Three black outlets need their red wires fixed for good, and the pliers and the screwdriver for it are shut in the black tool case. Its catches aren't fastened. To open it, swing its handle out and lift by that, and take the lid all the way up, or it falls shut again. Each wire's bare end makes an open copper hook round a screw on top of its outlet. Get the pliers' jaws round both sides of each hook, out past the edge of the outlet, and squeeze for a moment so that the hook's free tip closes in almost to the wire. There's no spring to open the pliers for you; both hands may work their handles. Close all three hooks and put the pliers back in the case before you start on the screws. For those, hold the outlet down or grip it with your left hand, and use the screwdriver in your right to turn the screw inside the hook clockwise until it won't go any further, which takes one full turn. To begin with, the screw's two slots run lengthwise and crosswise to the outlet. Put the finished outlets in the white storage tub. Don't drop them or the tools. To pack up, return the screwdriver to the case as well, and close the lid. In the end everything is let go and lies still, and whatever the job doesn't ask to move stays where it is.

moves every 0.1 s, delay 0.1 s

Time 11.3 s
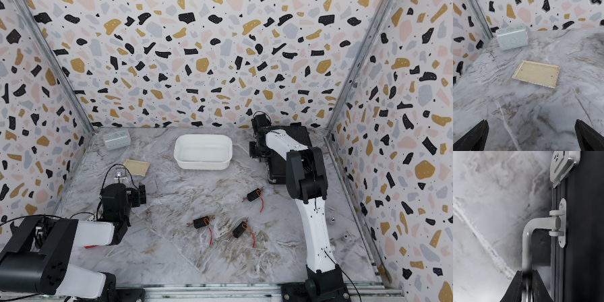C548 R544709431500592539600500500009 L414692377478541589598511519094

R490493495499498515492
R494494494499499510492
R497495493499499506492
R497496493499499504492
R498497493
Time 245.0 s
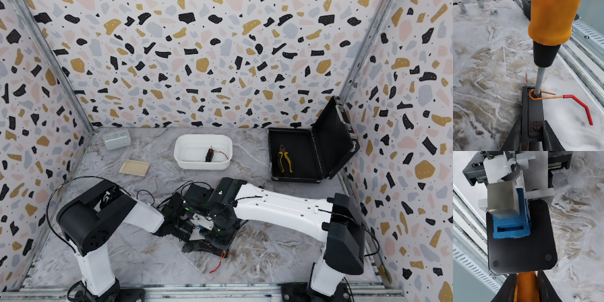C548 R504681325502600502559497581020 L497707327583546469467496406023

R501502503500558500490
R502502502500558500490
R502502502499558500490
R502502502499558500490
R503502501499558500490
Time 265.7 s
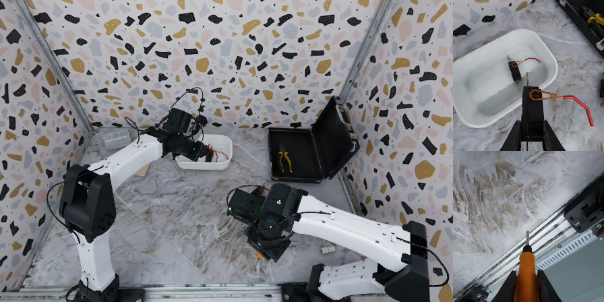C548 R532672311501600498573498431020 L480671406537577552585493448023

L488500532497482503490
L489498534498482503490
L490500524499486502490
L490502518498488502490
L491502516498490501490
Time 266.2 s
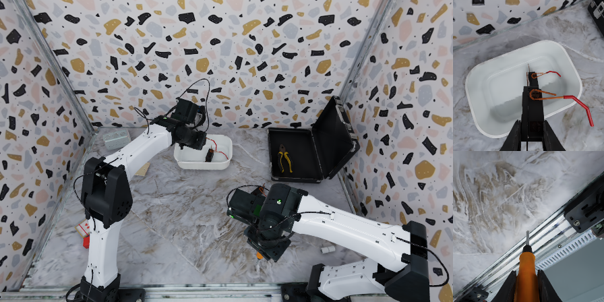C548 R532672311501600498573498431020 L478672415524580554593496463023

L493499519500490500490
L494500517500491500490
L493500515500492501490
L494499515500493500490
L494499514500493500490
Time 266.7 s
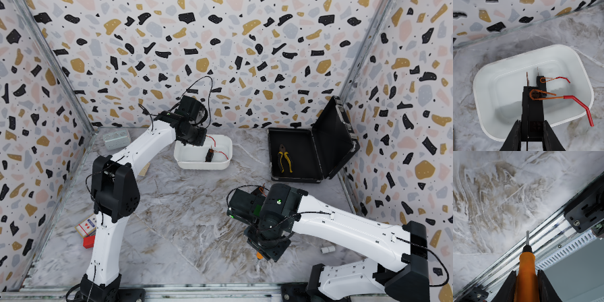C548 R532672311501600498573498431020 L477673420518581555596498472023

L494500514500493500490
L495500511500494500490
L496501508500496500490
L496500506500497500490
L497499506
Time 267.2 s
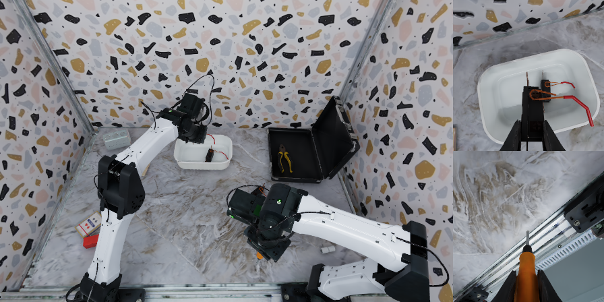C548 R532672311501600498573498431020 L476673422514582555597499476023

L498499507
L498499506
L498499506
L498499504
L499499503
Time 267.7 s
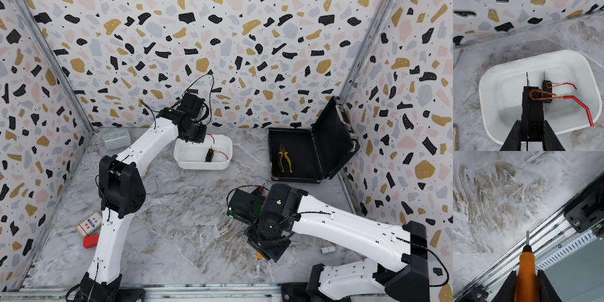C548 R532672311501600498573498431020 L475673423514582556597499477023

L501499501
L502499501
L502499501
L501499501
L502499501
L501499501
L501499501
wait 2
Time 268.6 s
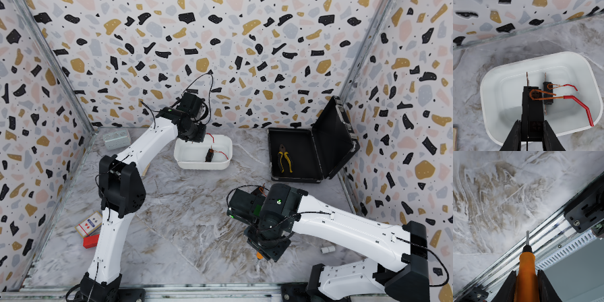C548 R532672311501600498573498431020 L475673424514582556597499478023

hold
hold
L501514503
L501529507
L500534507499499500490
L499543505497499501490
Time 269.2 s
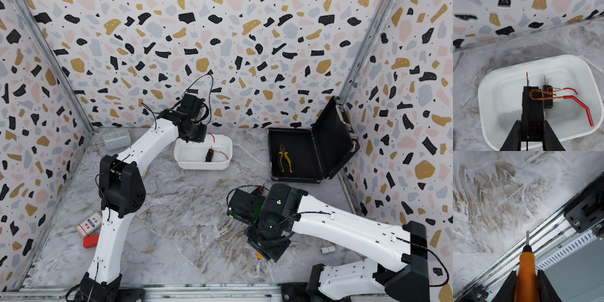C548 R532672311501600498573498431020 L476677425514581557597499478023

L498543505
L497535504
L497531503498499500490
L497526503
L498524501
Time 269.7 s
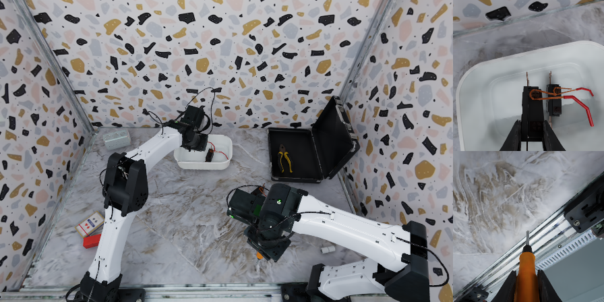C548 R532672311501600498573498431020 L476689427513582556598499478023

L497524499
L497520498
L497518499
L497517498
L497518498
